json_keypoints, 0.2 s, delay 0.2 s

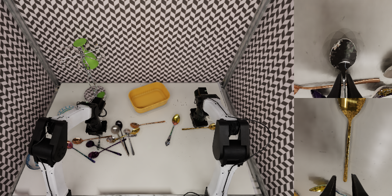R 394 -304 54, 11 0 -99, -99 -13 -11, 27. L 354 219 13, -1 0 -100, 5 -100 0, 8. Camera -88 -41 889, 62 0 -78, 0 -100 0
{"right": {"points": [381.0, -304.1, 173.5, 416.9, -301.4, 56.7, 370.7, -307.4, 51.7]}, "left": {"points": [354.8, 218.7, 133.1, 354.4, 205.1, 13.0, 353.0, 233.0, 13.1]}}

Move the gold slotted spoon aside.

{"right": {"points": [361.2, -233.5, 191.5, 404.4, -229.0, 77.1, 361.8, -249.1, 70.1]}, "left": {"points": [354.8, 218.7, 133.1, 354.2, 209.1, 13.0, 353.2, 229.0, 13.1]}}
